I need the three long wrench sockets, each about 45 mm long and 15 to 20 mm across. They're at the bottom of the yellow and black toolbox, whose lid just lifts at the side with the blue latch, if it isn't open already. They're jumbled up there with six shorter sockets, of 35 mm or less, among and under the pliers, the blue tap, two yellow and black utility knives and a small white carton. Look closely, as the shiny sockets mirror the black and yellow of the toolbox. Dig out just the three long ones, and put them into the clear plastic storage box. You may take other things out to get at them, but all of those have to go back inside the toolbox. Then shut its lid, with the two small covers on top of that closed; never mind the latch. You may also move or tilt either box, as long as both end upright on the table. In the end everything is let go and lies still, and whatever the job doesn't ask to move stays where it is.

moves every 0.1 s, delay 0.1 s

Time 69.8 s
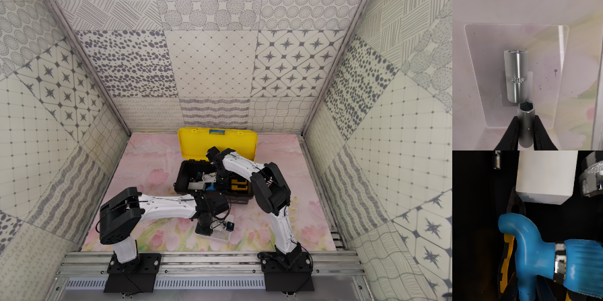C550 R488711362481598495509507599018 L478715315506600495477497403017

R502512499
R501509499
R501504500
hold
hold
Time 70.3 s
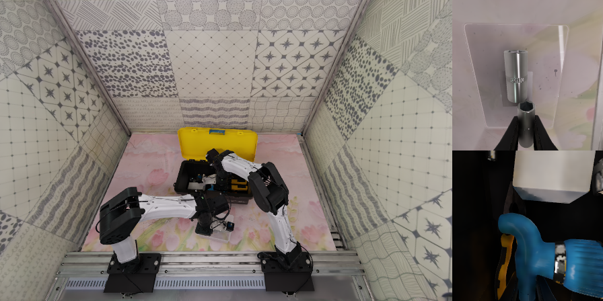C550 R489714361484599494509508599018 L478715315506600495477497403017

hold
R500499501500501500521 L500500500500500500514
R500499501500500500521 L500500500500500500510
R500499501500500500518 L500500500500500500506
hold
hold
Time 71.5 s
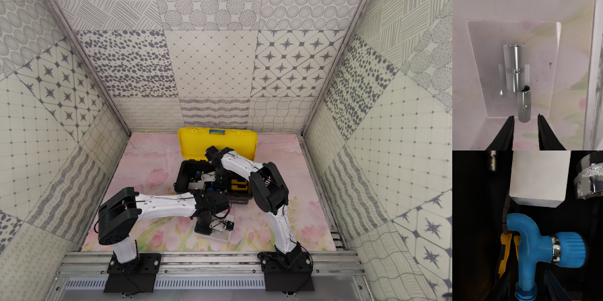C550 R488710363483598495510506599037 L478709315505600494478496403027

R516480498499500498500 L495447501500491494500
R523481501501499497500 L487451502499489495500
R525482502502499497500 L485459502498490496500
R532483504504498497500 L480464505499486494500
R537486504504497497500 L475469508500482492500
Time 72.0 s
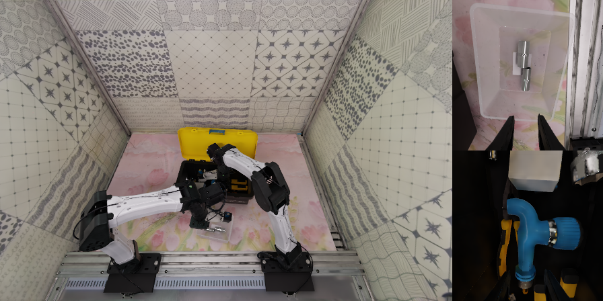C550 R492707364486599494510507599037 L476692315511599496487497401027

R543493503504497496500 L466473510501478491500
R543497506505497495500 L461478510501476491500
R539501506506496495500 L462482510500477492500
R531501507507496497500 L469486509500480492500
R525500507506496498500 L475488508500484493500
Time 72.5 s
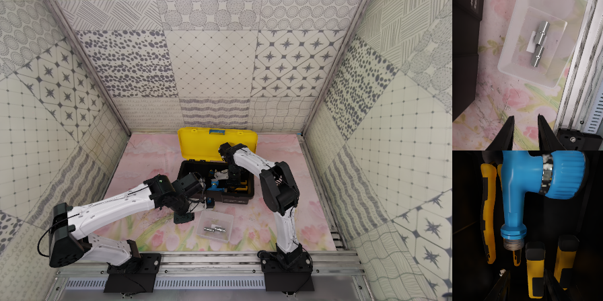C550 R508709365494600496509504599037 L460682319522598503516499401027

R517496507506497499500 L485492504500489495500
R510493506505497500500 L488493504500491495500
R505491503504498501500 L490494504500492496500
R504491501503498501500 L488494505500492496500
R504490501503499501500 L490493504501493496500
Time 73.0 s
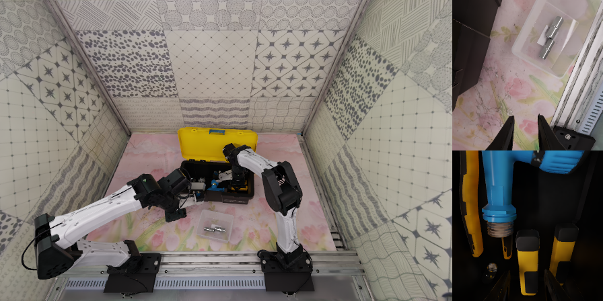C550 R511710367496600499508502600037 L454680320525597505528498404027

R504490500503499501500 L491493503501494496500
R504491500 L491494503501494496500
R503495500 L491494504501494496500
L491495504501494496500
R500502500 L495496503501496496500
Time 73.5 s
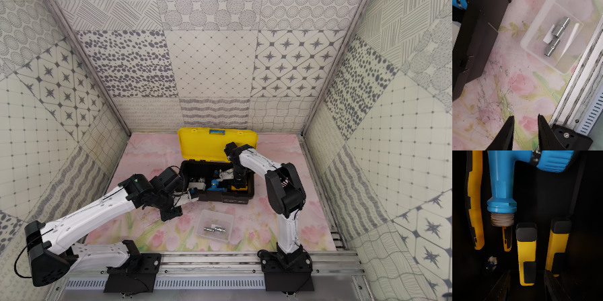C550 R512707367495600502507499600037 L450679321527596507534498406027

R500502499 L498496502501497497500
R500502500 L500497502501498497500
R500502500 L500497502
L500497502
L500497503
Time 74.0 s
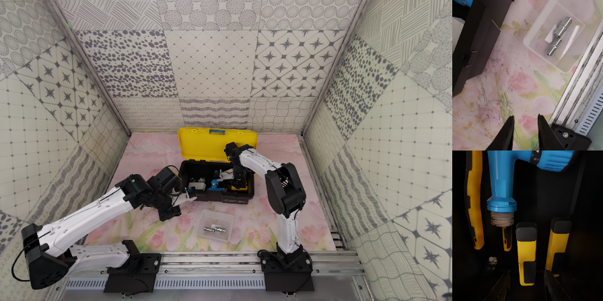C550 R512707367495600502507499600037 L449679321528596508536497407027

L501497503
L501498503
L502499502
L502499502
L501499501
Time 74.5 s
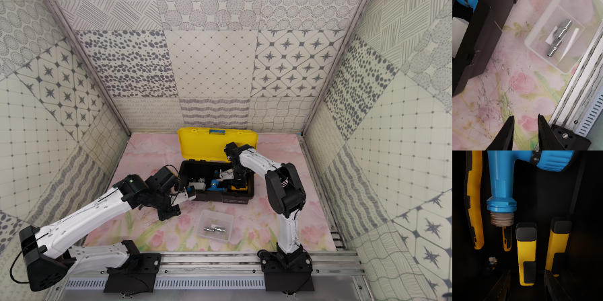C550 R512707367495600502507499600037 L449678321529595509537497407027

hold
hold
hold
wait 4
R500507500
R500512500
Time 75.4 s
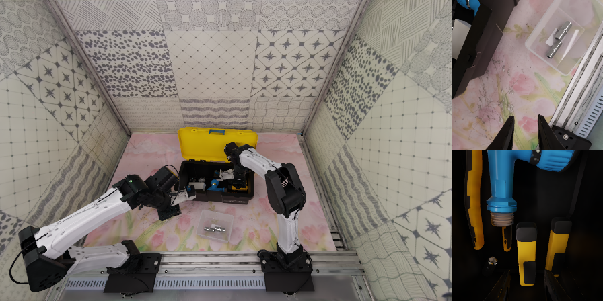C550 R512707367495600502507499600037 L449678322530595509537497407027

R500515499
R500513499
R499510501
R499508502
R499509501
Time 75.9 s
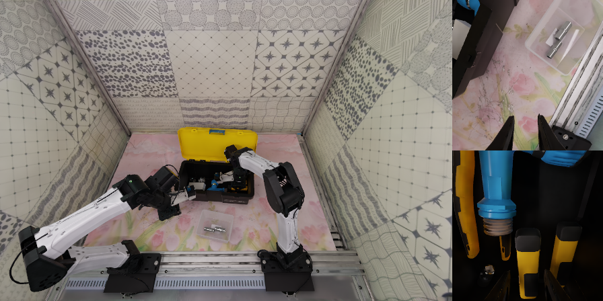C550 R512712367495600501507499600037 L449678322530595509537497407027

R500510500
R500509500
R500506500
R500503500
hold
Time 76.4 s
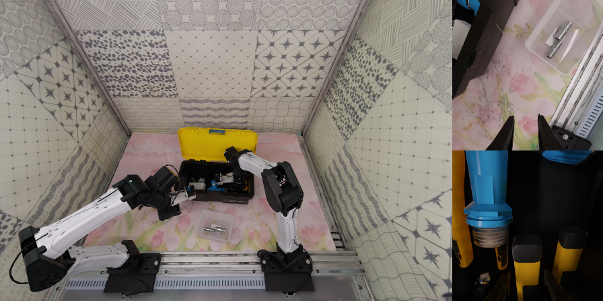C550 R512715367495600501507499600037 L449678322530595509537497407027

hold
hold
hold
R500500500500500500495
R500500500500500500495
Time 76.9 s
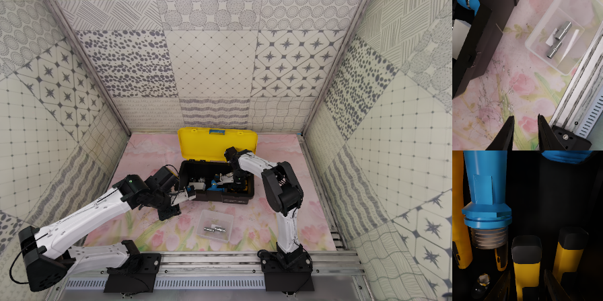C550 R512715367495600502507499600037 L449678322530595509537497407027

R500500500500500500492
R500500500500500500492
R500500500500500500492
R500500500500500500492
R500500500500500500492
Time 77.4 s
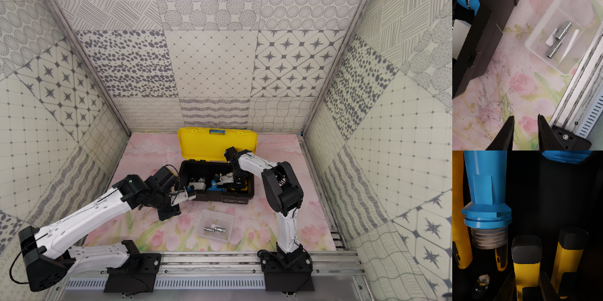C550 R512715367495600502507499600024 L449678322530595509537497407027

R500500500500500500492
R500500500500500500495
R500500500500500500495
R500500500500500500506
hold
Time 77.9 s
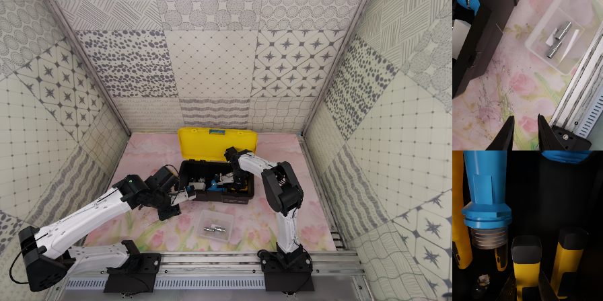C550 R512715367495600502507499600022 L449678321530595509537497407027

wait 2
R500488500
R500476500
R499470494496499500500
R498465489493498501500
R497472480487496501500
R497480470480495502500
R497492467479495502500
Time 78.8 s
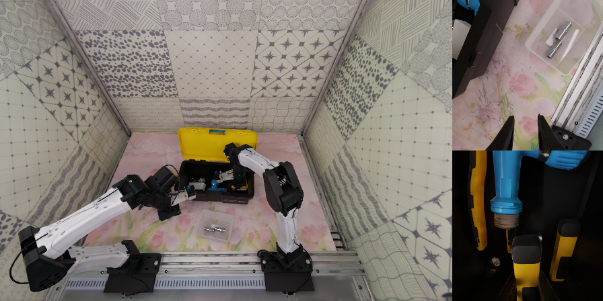C550 R511707364495600494505507600022 L449678321530595509537497407027

R497502468480495501500
R498504473484496501500
R497503481489497502500
R496502487493498502500
R497503489494499502500
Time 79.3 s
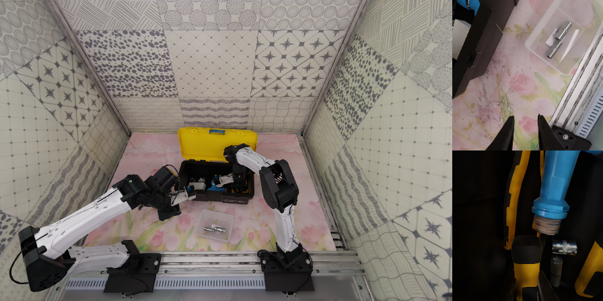C550 R511710358496598479501521598022 L449678321530595509537497407027

R497506489495499501500
R497508490495499501500
R497508492496499502500
R497506493497499501500
R497503494497499501500
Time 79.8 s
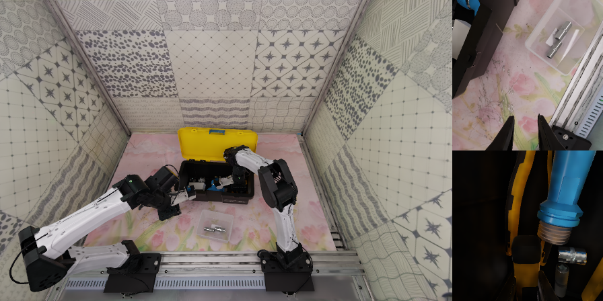C550 R511714357496597476501524597022 L449678321530595509537497407027

R497501494497499501500
R497500494497499501500
R497499495
R497499495
R497499495
R497498495
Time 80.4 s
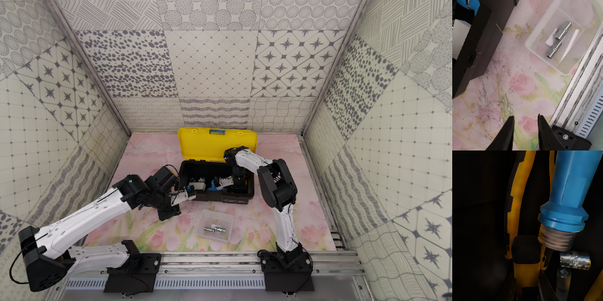C550 R511714356496597475501525597022 L449678321530595509537497407027

R498497495
R499497496
R500498497
R500498499
hold
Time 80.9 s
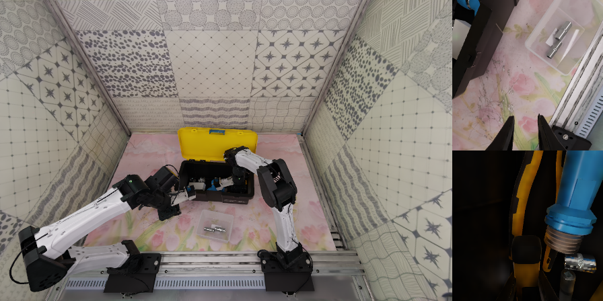C550 R511714355495596473500527596022 L449678321530595509537497407027

hold
hold
R500499502
R500499502
R499499502
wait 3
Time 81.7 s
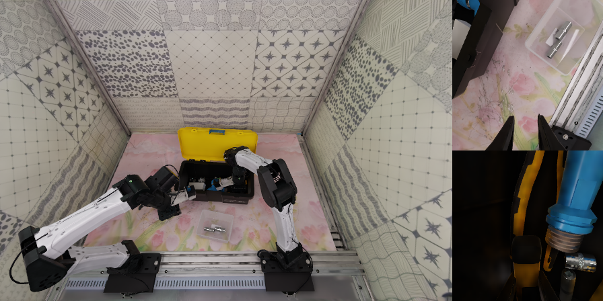C550 R511714355495596473500527596022 L449678321530595509537497407027

hold
hold
R500500500501500500514
R501500500500500500509
R501500500500500500505
hold
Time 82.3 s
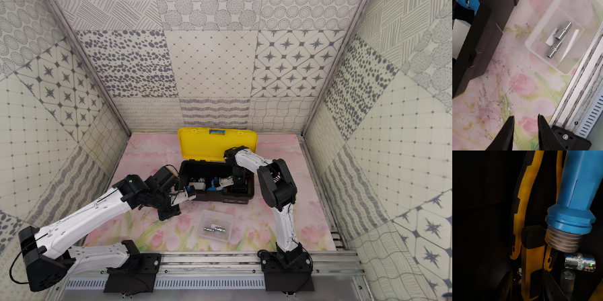C550 R511714355495596473500527596032 L449678321530595509537497407027

hold
hold
hold
R500491503
R501481506
R503479511504501499500
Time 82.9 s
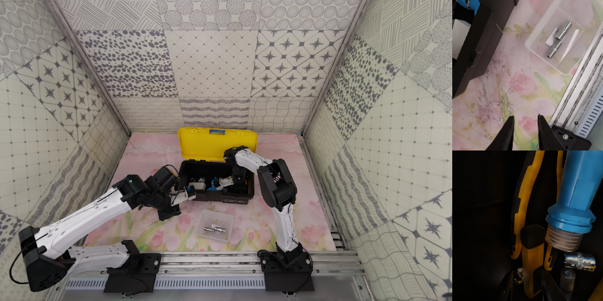C550 R510712356495596473500527596032 L449678321530595509537497407027

R505483513508501497500
R510492513511502494500
R511494516514503493500
R510495517516503494500
R509497517516503495500
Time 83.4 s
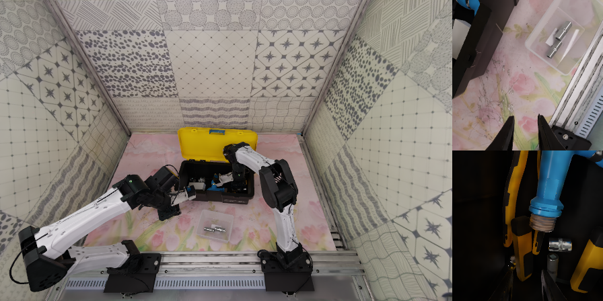C550 R512709360498598481501520598032 L449678321530595509537497407027

R508498517515503495500
R506499518515503496500
R505499518515503496500
R504498516514503497500
R502496513511503498500
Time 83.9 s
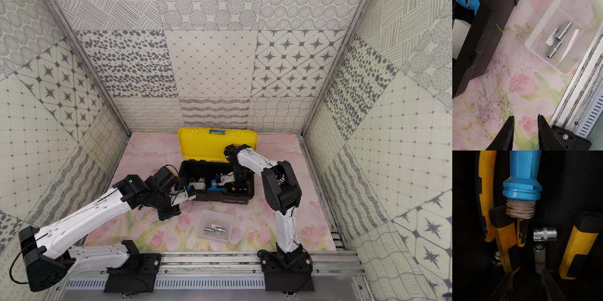C550 R515710363503600492503508600032 L449678321530595509537497407027

R501495511509502499500
R500494509507502499500
R500494507506502499500
R500494506506502499500
R500494506506502500500
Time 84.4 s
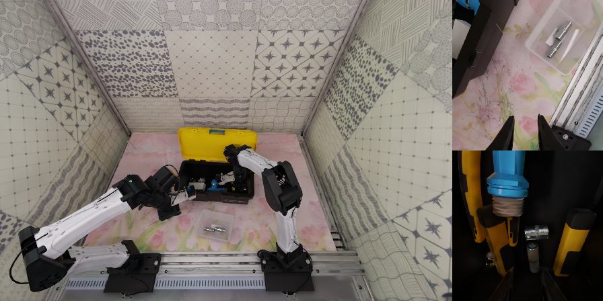C550 R515710365504600496504504600032 L449678321530595509537497407027

R500495505505501500500
R501497503503501500500
hold
hold
hold
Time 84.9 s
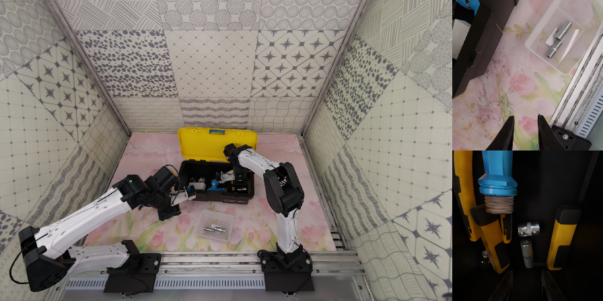C550 R515708366504600501505499600032 L449678321530595509537497407027

hold
hold
R500509500
R500516500
R500520500500499500495
R499518501
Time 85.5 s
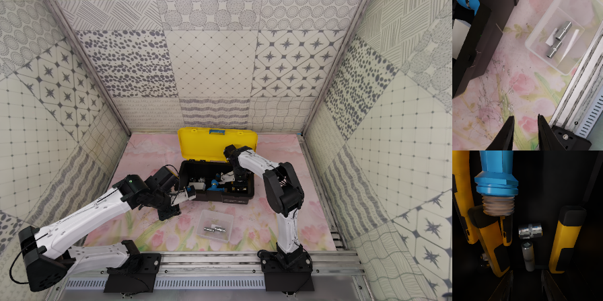C550 R516711366504600501505499600030 L449678321530595509537497407027

R499517502
R499516503
R499517502
R499518501
R500519500
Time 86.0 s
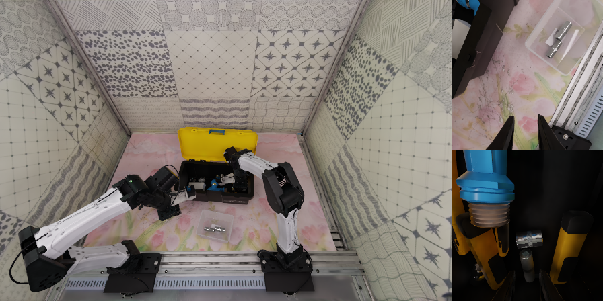C550 R515714366503600503505497600027 L449678321530595509537497407027

R501520499497499499500
R501518499497499499500
R501515499497499499500
R501513499497499499500
R501512499497499498500
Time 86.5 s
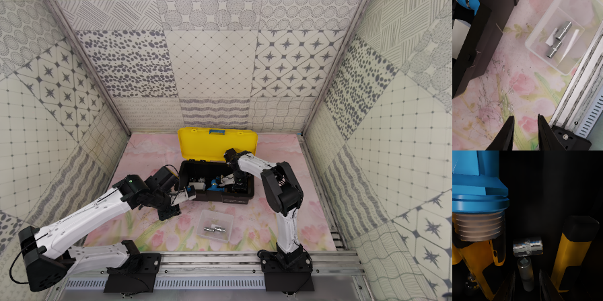C550 R515716367503600504505496600027 L449678321530595509537497407027

R501512498497499498500
R501509498497499499500
R500504500
hold
hold
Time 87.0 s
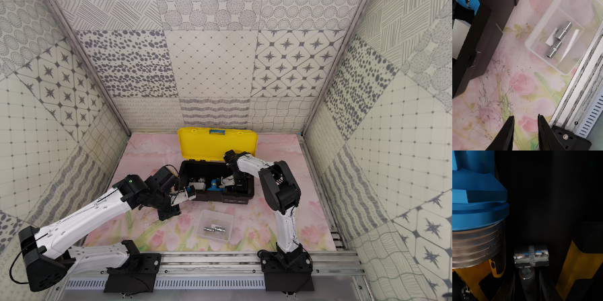C550 R515719366504600501505499600027 L449678321530595509537497407027

hold
R499499501500500500494
R499499501500500500494
R499499501500500500488
R500498501500500500488
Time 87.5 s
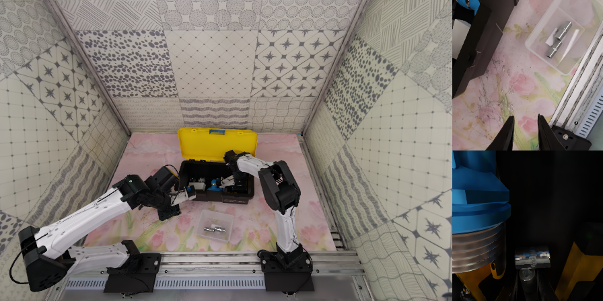C550 R515719366504600501504499600020 L449678321530595509537497407027

R500498501500500500490
R500498501500500500492
R500499500500500500495
R500499499500500500495
R501500498500500500504
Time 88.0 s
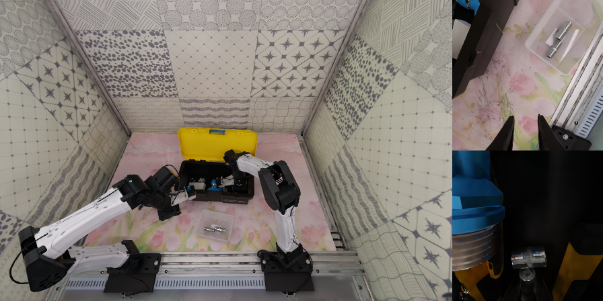C550 R515719367504600501504499600014 L449678321530595509537497407027

hold
hold
hold
hold
hold
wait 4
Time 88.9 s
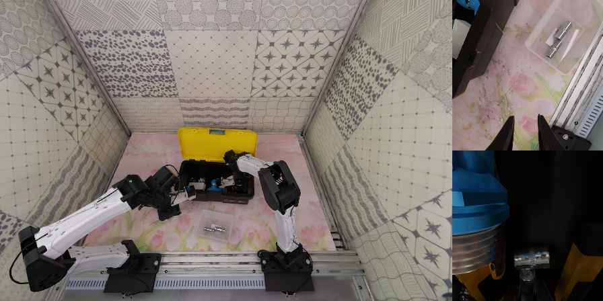C550 R515719366504600501504499600014 L449678321530595509537497407027

hold
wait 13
L502492513503495498540
L504483525506489496540
L505482526507489495540
R498486501 L508475534510486493523
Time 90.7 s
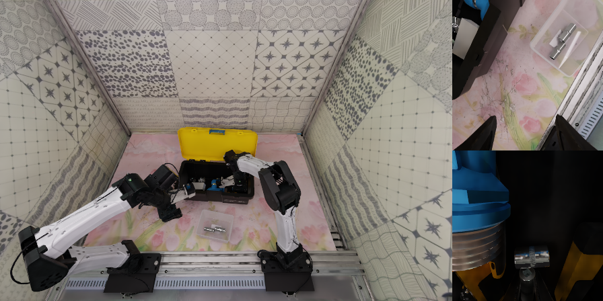C550 R515719366504600501504499600014 L449677324530595512541498409070

R498472500 L509472538511484492514
R496458500502501501500 L509470541512483491500
R493450499504502503500 L509471540512483491500
R493449496505503504500 L508473537511484492500
R495466494502503502500 L507479528509488494500
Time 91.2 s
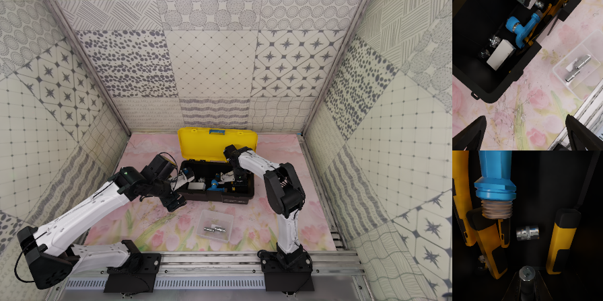C550 R514707366502600505504495600014 L451669335533590527556504417087

R494468493502503503500 L507479529509489494500
R493466492503504503500 L506478530509488493500
R490458491505504505500 L507474534510486493500
R491462495505504505500 L507477530510488493500
R488466488504504504500 L507476530510488493500
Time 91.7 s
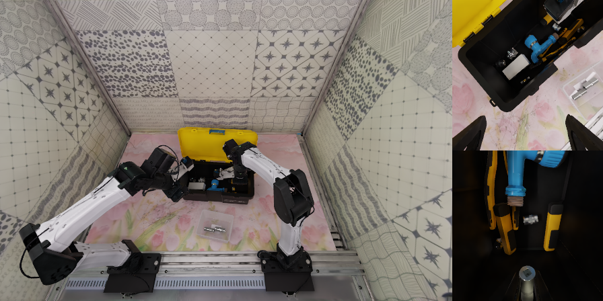C550 R513693363498599511507489599014 L452664343533586538567507426087

R487472479503505503500 L506475531510487493500
R483472471503505502500 L507472536511486492500
R488477478503505502500 L506475530510489493500
R490486475502506500500 L506476530510488493500
R490496471500507498500 L505474531511487493500
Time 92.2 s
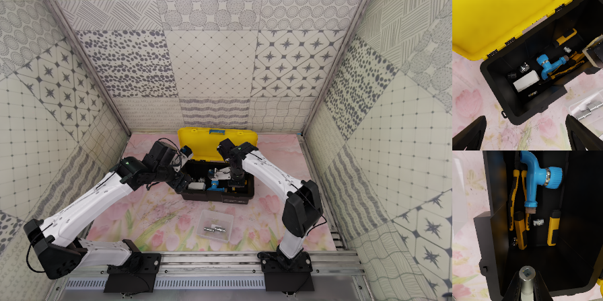C550 R507681354493598516509485598014 L453658351532581549576508436087

R487500464500508497500 L506471535512486492500
R489501470500507498500 L505474530510488493500
R488502473501508498500 L505474530511488493500
R486505474502509498500 L505473531511487492500
R482508469502509497500 L505471535512486492500
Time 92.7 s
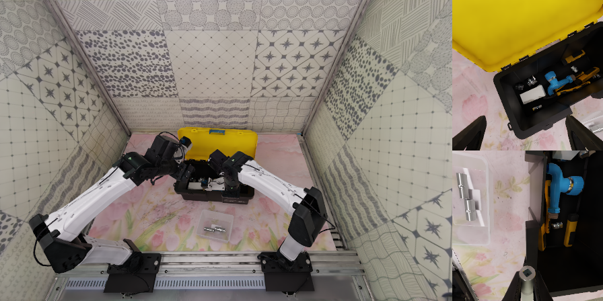C550 R502680341495599516511485598014 L455653358529576558583509446087

R485507475501507498500 L505473530511488493500
R482510482502508499500 L504472531511487492500
R478514485502509499500 L503472531511486492500
R470519483502508499500 L504469535512485492500
R472519487502506499500 L503473529511488493500
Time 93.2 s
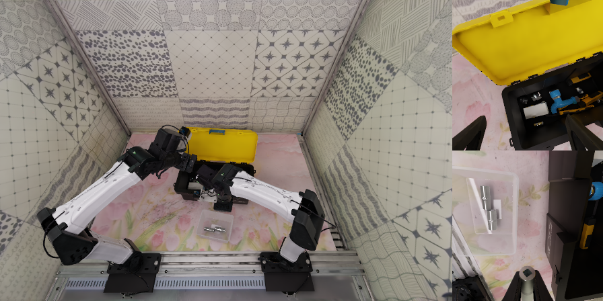C550 R495683330497599516515485598014 L456647366525570567590508458087

R471526493502507499500 L502479521509491494500
R470529497502508499500 L500484513507494495500
R465534496502508499500 L501486511506496496500
R470529497502506500500 L501487510505497497500
R476532500503505501500 L501487509505497497500
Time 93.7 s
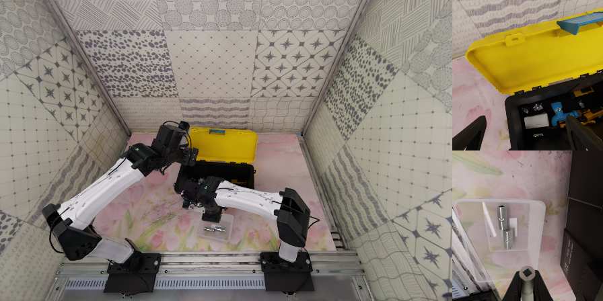C550 R485692323500599515518486597014 L457645370522566572593508464087

R482536504503505502500 L501489508504497497500
R485543504503504501500 L501493506503498498500
R488538504502503500500 L501497503
R488533504503502500500
R489527506503502501500
